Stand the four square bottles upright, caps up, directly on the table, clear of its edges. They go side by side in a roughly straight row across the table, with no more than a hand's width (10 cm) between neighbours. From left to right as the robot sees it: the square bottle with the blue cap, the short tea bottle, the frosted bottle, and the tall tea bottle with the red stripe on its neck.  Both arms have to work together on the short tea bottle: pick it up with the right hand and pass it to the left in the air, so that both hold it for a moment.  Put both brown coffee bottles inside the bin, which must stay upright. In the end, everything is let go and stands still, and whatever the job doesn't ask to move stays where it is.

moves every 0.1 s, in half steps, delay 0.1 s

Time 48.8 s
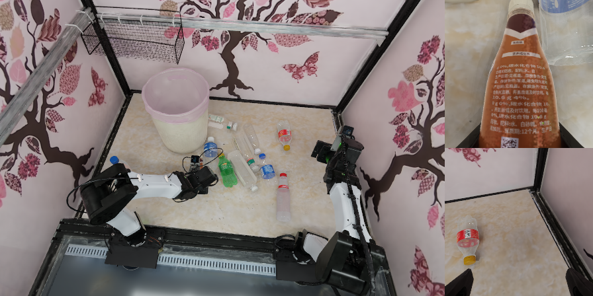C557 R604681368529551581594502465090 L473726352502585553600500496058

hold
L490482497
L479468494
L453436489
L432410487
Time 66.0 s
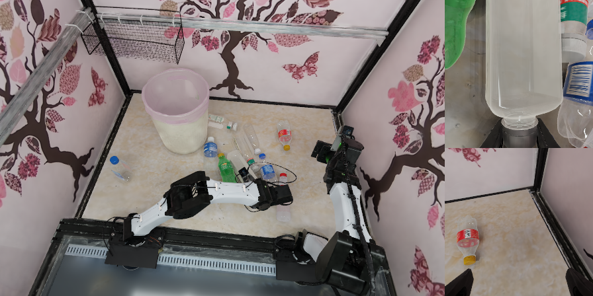C557 R604681368529551581594502465090 L535726345503582557582465546028

L500480502
L502462500
L508424499
L516392496
L508356495497498494490
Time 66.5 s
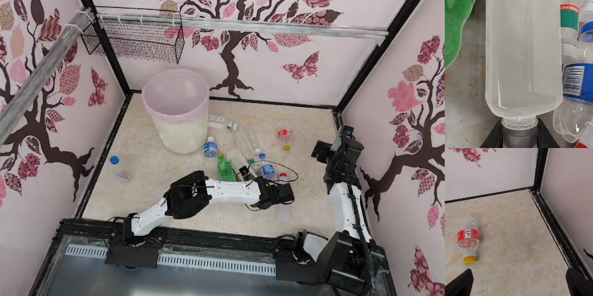C557 R604681368529551581594502465090 L536719345503583556582466546028

L491336491495496494490
L451340495480490486490
L422344501469482477490
L388364508456474467490
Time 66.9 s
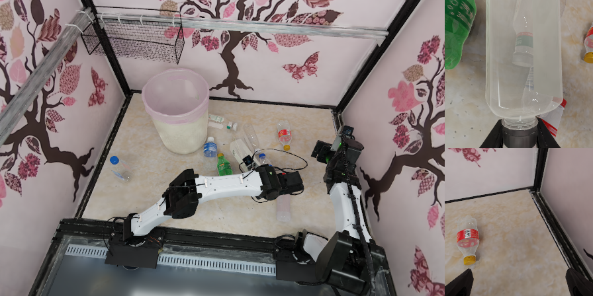C557 R604681368529551581594502465090 L534698346505585552579464550028

L377384512449470459490
L374416504445472456490
L385436499444474450490
L397448493445476444490
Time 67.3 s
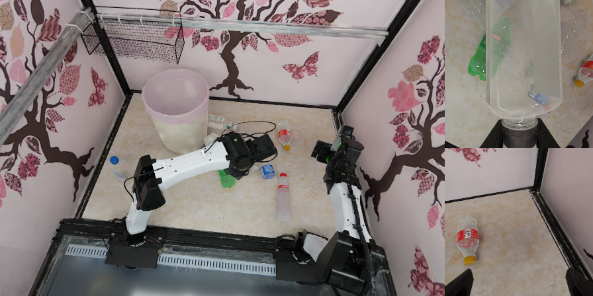C557 R604681368529551581594502465090 L510682352512593533560466573028

L407450494449478437490
L417450493452480431490
L423452495456482426490
L429456494461482424490
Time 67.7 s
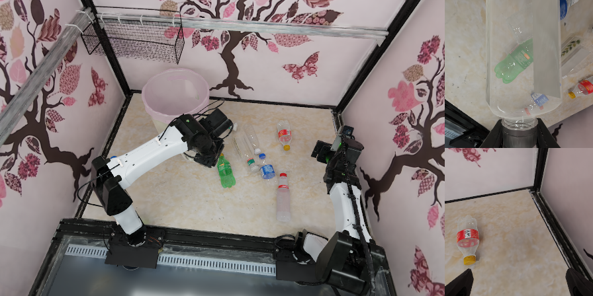C557 R604681368529551581594502465090 L488678355531594515535474590028

L435460493465484423490
L441462491471486421490
L443460490475486420490
L446462488479484420490
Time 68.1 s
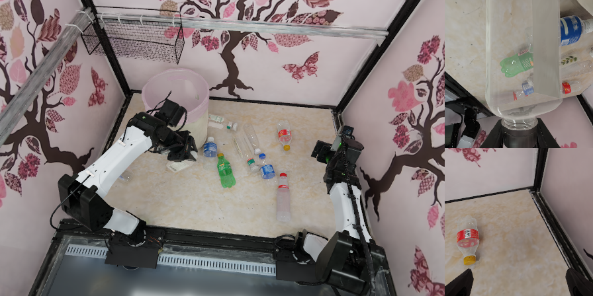C557 R604681368529551581594502465090 L470678356556582507509486599028

L450460487485484419490
L462466486489484423490
L470466487494486428490
L487472489499492440490
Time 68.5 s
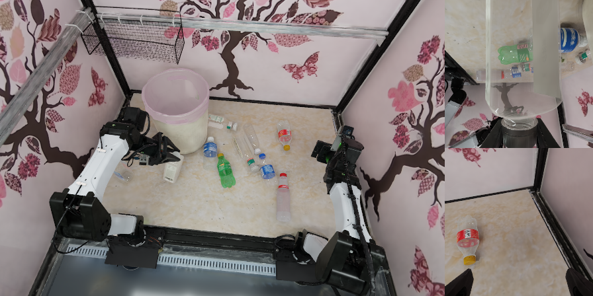C557 R604681368529551581594502465090 L457679356576564511487498599028

L497478490504496449490
L511482491508502463490
L515482492511504471490
L518476496514506478490
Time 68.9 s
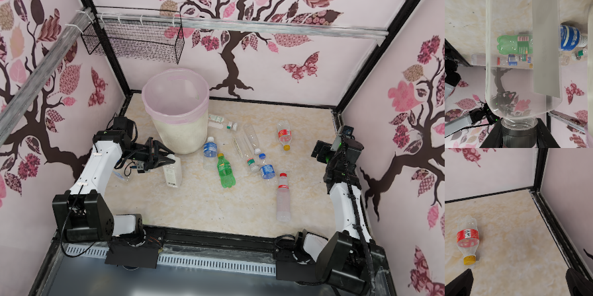C557 R604681368529551581594502465090 L455681355584553513482503598028

L516474498512506481490
L516472498510504483490
L514472496508504483490
L514474496508504483490
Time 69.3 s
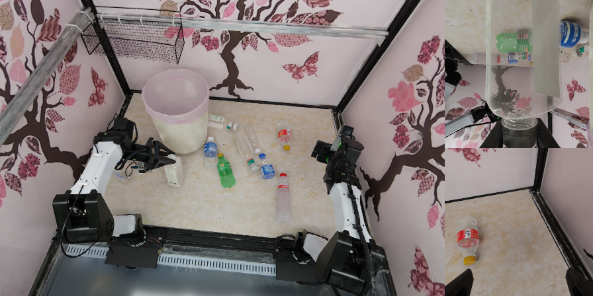C557 R604681368529551581594502465090 L455681355584552514483501599028

L513474494508504483490
L513474494506504483490
L513474494506504483490
L513474494506504483490
L513474494506504483490
L513474494506504483490
L511476495506502485490
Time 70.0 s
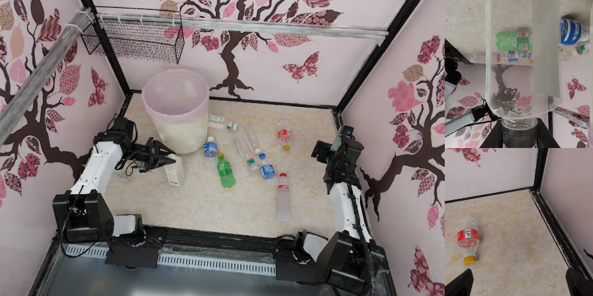C557 R604681368529551581594502465090 L456680355586550514484501599028

L510482497505502489490
L508488499503502492490
L506494499
L504496500
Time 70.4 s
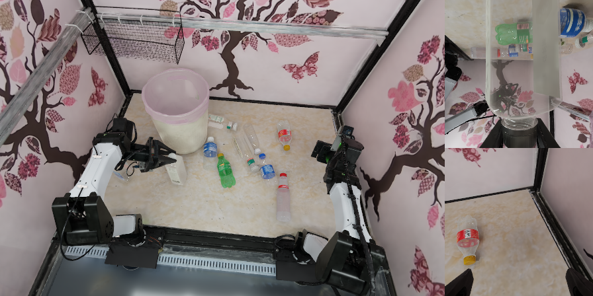C557 R604681368529551581594502465090 L456678355587547514485499599028

L504496500
L504498500
L504498500
L504498500
L504498500
L504498500
hold
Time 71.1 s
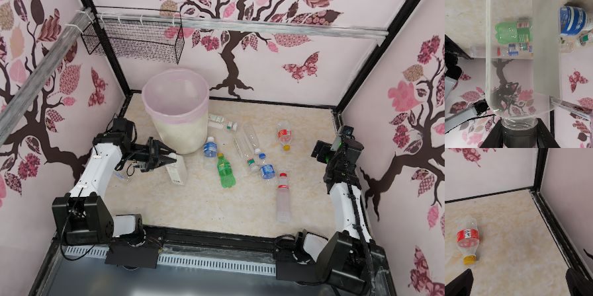C557 R604681368529551581594502465090 L457678355588546514485499599028

hold
hold
hold
hold
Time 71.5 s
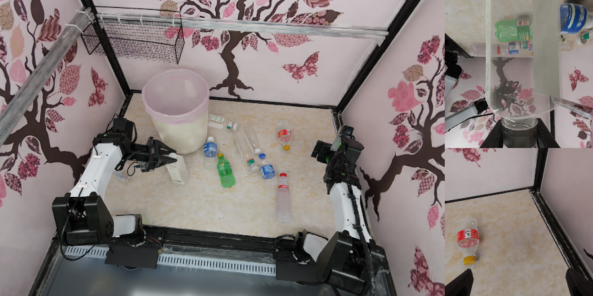C557 R604681368529551581594502465090 L457678355588545514485499599028

hold
R476506503493496495500 L500514502498498502490
R452512505489492491500 L498528504
R408524506478484484500 L498540504498498504490
R382532503470480479500 L497542508
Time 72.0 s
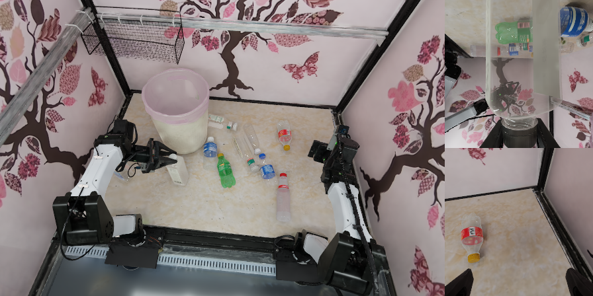C557 R597682370526553581596499471090 L457681354588545514484500599028

R365538495463478472500 L497536510503498506490
R364540491460478466500 L497530510503498506490
R368540487461480460500 L497520508503498506526
R371544480463482458500 L497516506501500506526
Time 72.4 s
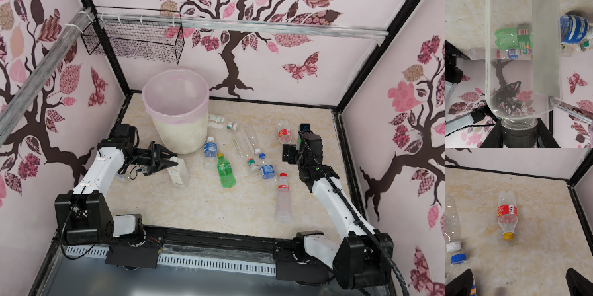C557 R569688371517564575598481494090 L457684355589544515484499599030

R374544474467484455491 L486502500501500506523
R378542471471486455491 L473488495499500508500
R384542471477486454485 L457468491499500508500
R390540470481486454490 L443450492501500508500
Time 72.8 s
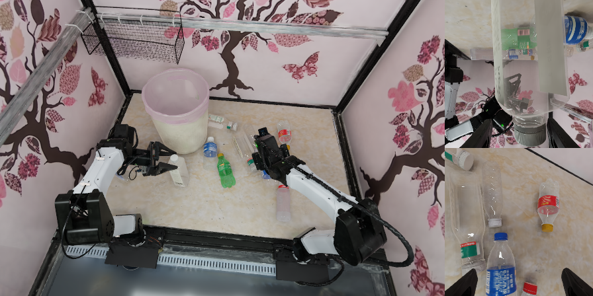C557 R542695368517572568591463516077 L454683355588545516483499599053

R412540472485490457485 L442442488512506515500
R429536476488492461490 L448440482519512524500
R464534486492496469488 L462444482532516539500
R487534495495500474493 L468450487542518550500
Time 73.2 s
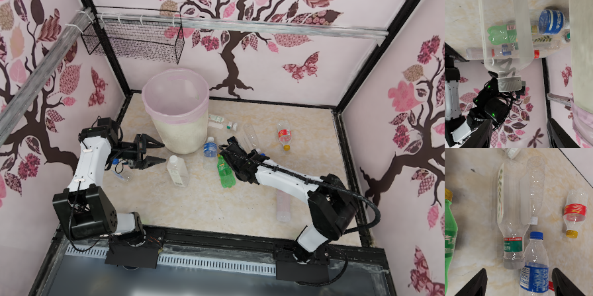C557 R524702365522573564582450529059 L446671356585548521484486598053

R510528501498502482500 L477458494549518557500
R517522506500504486500 L480460500553516561500
R515510504503504490500 L483462510555512564500
R516510502503504490500 L482462520559510564500
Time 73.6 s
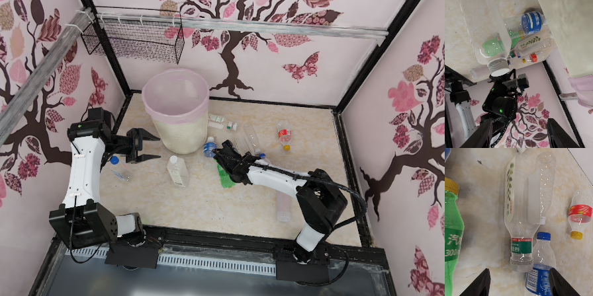C557 R524705366524573564580448529056 L445663355575560528498460591053

R516512498501502488500 L481458532564506565500
R518512496499502488500 L478454541568504565500
R520514496499502488500 L479448547572502564500
R519514494496502486500 L475440551576500564500
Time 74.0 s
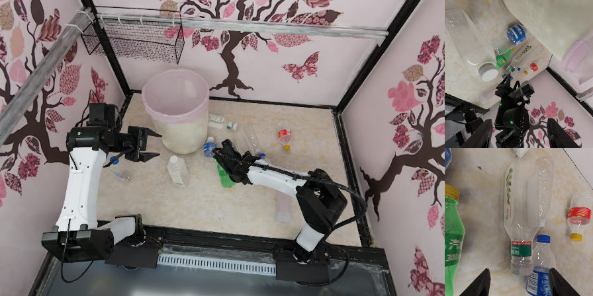C557 R523705366523572565581448529056 L446658356561568541518438577053

R519514494496502486500 L476430555578498564500
R519514494496502486500 L474422559582496563500
R519514494496502486500 L476418559581494559500
R519514494496502486500 L474414559579492556500
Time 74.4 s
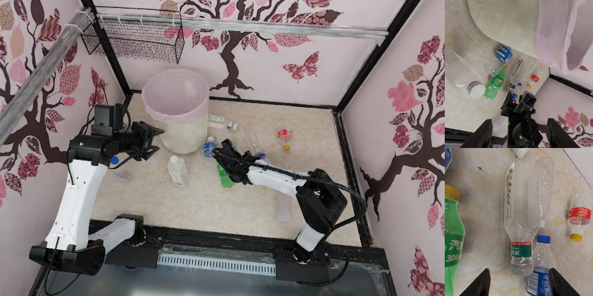C557 R523705366523572565581448529056 L448652359547567558540426553053

R519514494496502486500 L474422553570490547500
R519514494496502486500 L473430549561488540500
R517512492497502488500 L475444543548488531500
R517510492497502490500 L476452537539488524500
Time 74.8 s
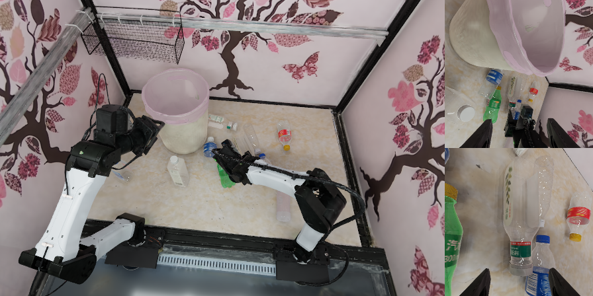C557 R524706366526572565579446528056 L448646362538558572554423534053

R513506492497502494500 L477458533530488517500
R511506493 L479462527526490513500
R509504495 L483464524521490510500
R509504495 L484466522521492508500
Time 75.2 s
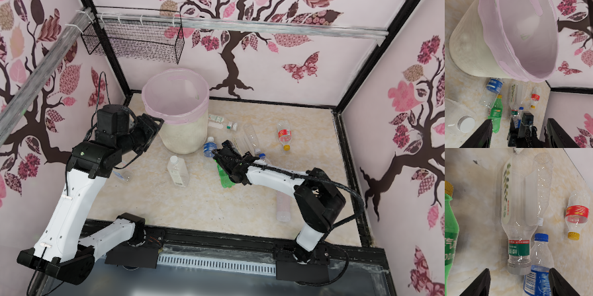C557 R525706366526572565579445528056 L447645363534557575557424532053

R508504495 L484466520521492508500
R508504495 L486466520521492508500
R508504495 L486466520519492506500
R508504495 L486468520519492506500
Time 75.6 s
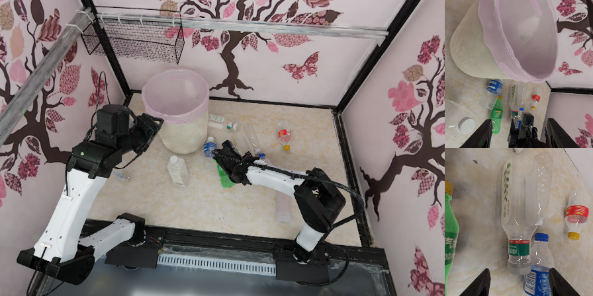C557 R525706366526572565579445528056 L447645364534557575557424531053

R508504495 L486468520519492506500
R508504495 L486468520519492506500
R506504495 L486468520519492506500
R504502498 L486468520519492506500
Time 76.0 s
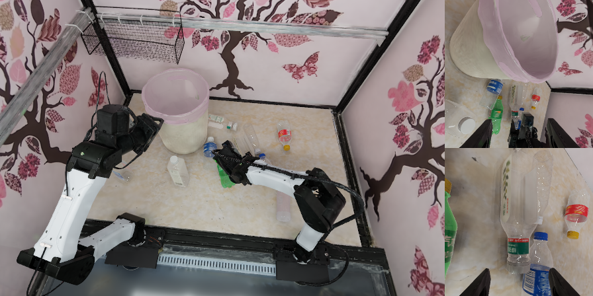C557 R525706366527572564578444529056 L447645364534557575557424531053

R504502498 L486468520519492506500
L488470517517492506500
L491476513513494505500
L495482507508496501500
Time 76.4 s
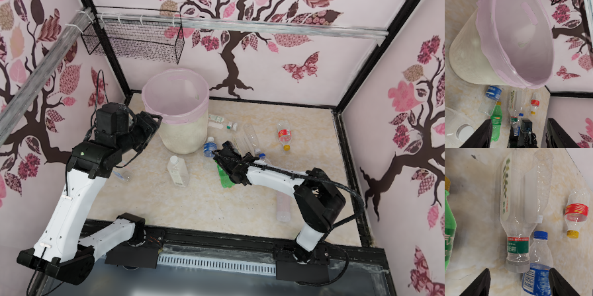C557 R525706366528572564578444529056 L445643366531553579558424529053

L496486504506498501500
L498486502
L498488502
L498488502
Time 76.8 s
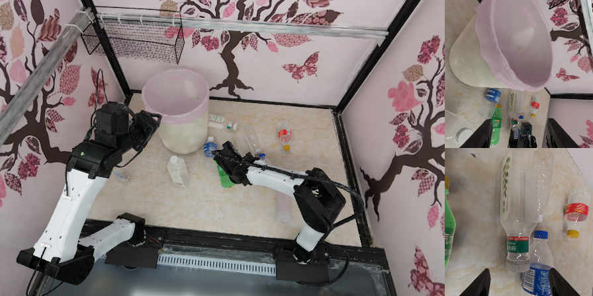C557 R526707365528572564578444529056 L445642366530553579559424528053

L498488502
L498488502
L498488502
L498488502
L498488502
R509514511502500496500 L498488502
R519530522501502494500 L498488500
R526550537503502492500 L500490500
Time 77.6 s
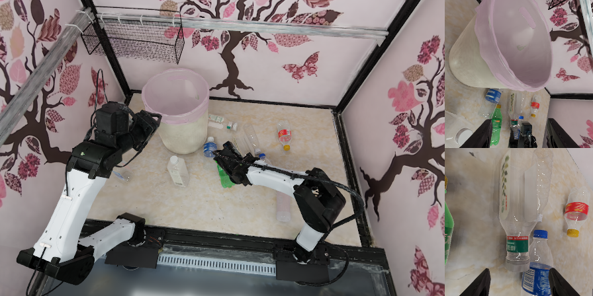C557 R528708366530572563578443528056 L445642366530552580559424528053

R527562547505502489500 L500490500
R517552544505498493500 L498490500
R509544541508496497500 L500490500
R500532540508494501500 L500490500
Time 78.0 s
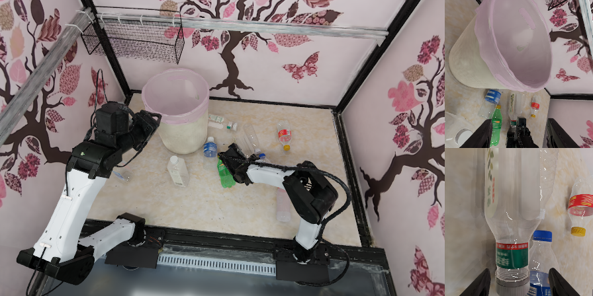C557 R534719370536571561575439526056 L445642366530552580559424528053

R498528536508494503500 L500492500
R498526532506496501500 L500490500
R495524527506494503500 L500490500
R493522525504494504500 L500492500
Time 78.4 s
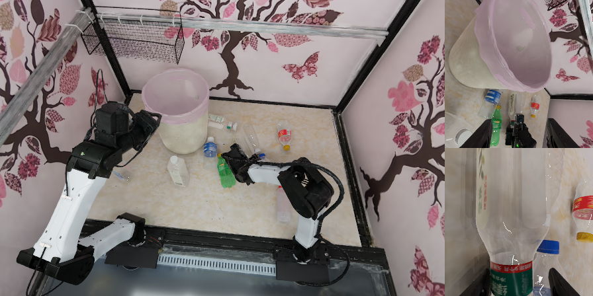C557 R536723374536569563575438525056 L445642366530552580559424528053

R492518521504494504500 L500492500
R490516519502494504500 L500492500
R490516517502494504500 L500492498
R494520515 L500492500
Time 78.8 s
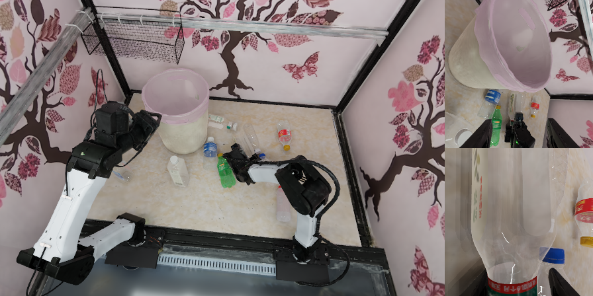C557 R536725376536568564575438524056 L445642366530552580559424528053

R493520511 L500492500
R493520507498496502491 L500492498
R492518501496496500491 L500492498
R492516501496496500489 L500492498
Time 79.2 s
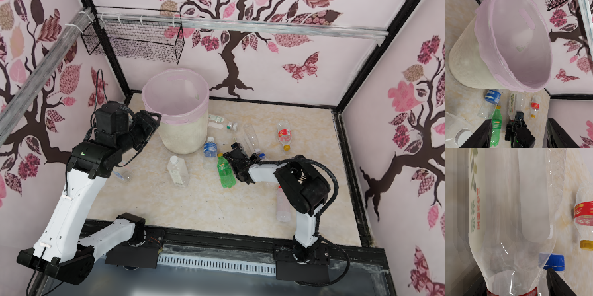C557 R537725377536567565575438523047 L445642366530552580559424528053

R494512501496496500494 L500492500
R492510501496496500494 L500492498
R492508501 L500492500
R492506501498496502494 L500492500
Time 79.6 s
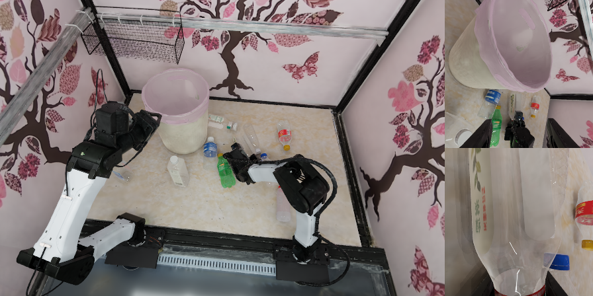C557 R537726377536567565575438523040 L445642366530552580559424528053

R492506501498496502495 L500492500
R494506501498496500461 L500492498
R492506501498496500461 L500492498
R494506501498496500463 L500494500
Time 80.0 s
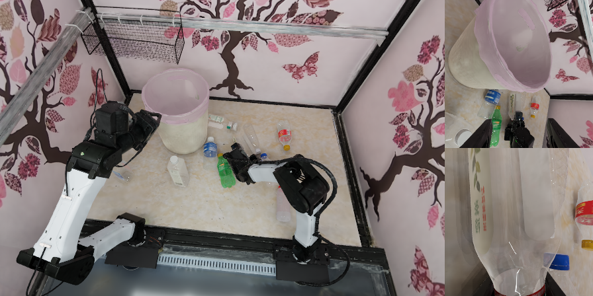C557 R537726377536567565575438523038 L445641366530552580559424527053

R492504501498496500463 L500496500
R494504501498496500463 L500496500
R492504501 L500496500
R492506501 L500496500
R492504501 L500496500
R492504501
R492506501
R492506501
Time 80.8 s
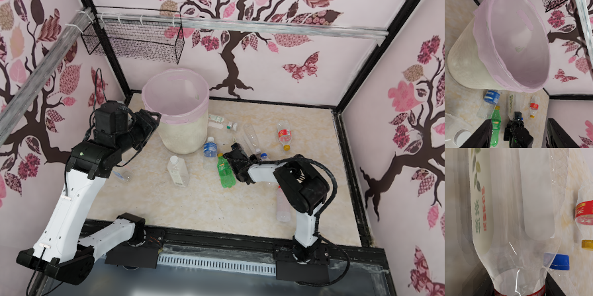C557 R537726377536567565574437523038 L445641366530551581559424527053

R492504501
R492504501
R492504501
R492504501
R492506501
R492504501
R494504501
R494504501
R494504501
R494504501
R494504501
R494504501
R496504500
R496504500
R496504502
R496504500
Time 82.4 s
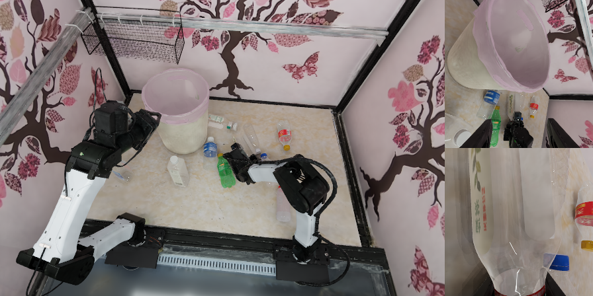C557 R537726377536567565574437524038 L445641366530551581559424527053

R484490502
R472474503
R448440506
R426410506501500506490
R410376504500500504490
R411358494500500498490
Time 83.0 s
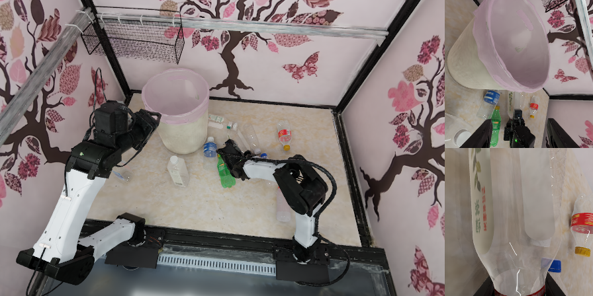C557 R526716379533568566574439527038 L445641366530551581559424527053

R436364471494492481490
R466380451488486463490
R499412434482476446490
R513422432481468436490
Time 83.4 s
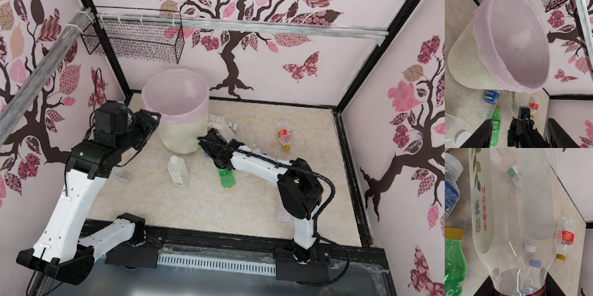C557 R513696376532568566567434535038 L445641366530551581559424527053

R511428440482460432490
R504422449487454433490
R493416458491450439490
R488416463493446440490
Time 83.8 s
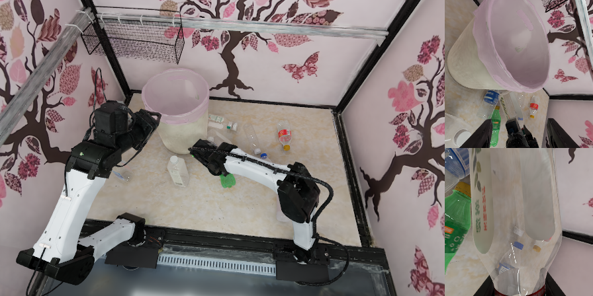C557 R511692367538565566532424556038 L445641366530551581559424527053

R482414468496446444490
R479410470496444446490
R475412473498444446490
R473416475498444444490
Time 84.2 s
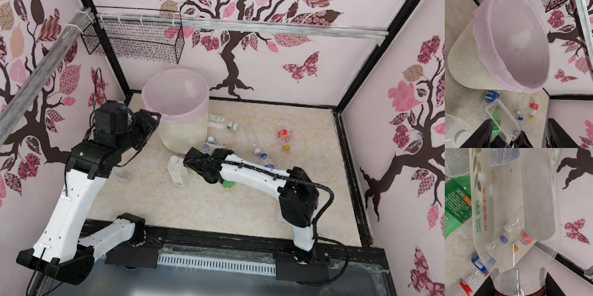C557 R506687362534561572493426566038 L445641366530551581559424527053

R471422475498444444490
R471426477498446444490
R470432479498446444490
R468436479498446442490
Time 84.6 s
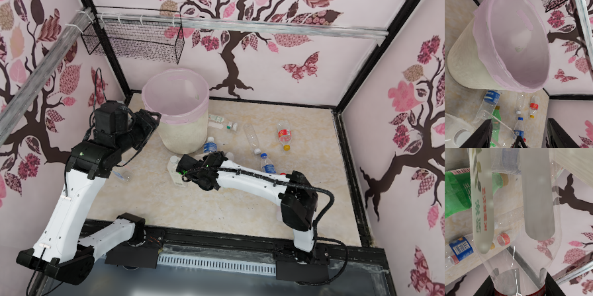C557 R499684358529557577454437563038 L445641366530551581559424527053

R464446484497446440490
R460454488497448440490
R455470497499450438490
R448486502499450436490
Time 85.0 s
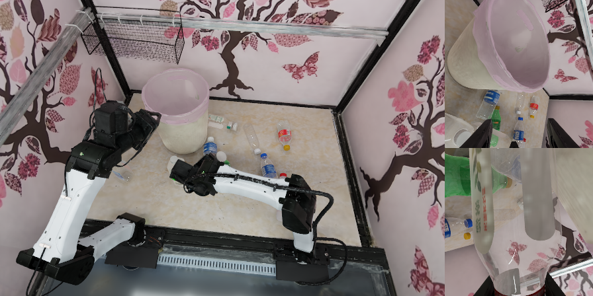C557 R493680355522554581424458549038 L445641366530551581559424527053

R448504506501454437490
R451508510502458441490
R461506510505468455490
R469504510506476465490
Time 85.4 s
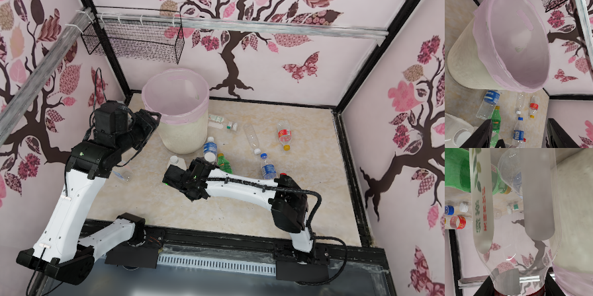C557 R486686355519552583406484532038 L445641366530551581559424527053

R479498508508486479490
R489496505509492487490
R494488503509496493490
R498486500509498495490
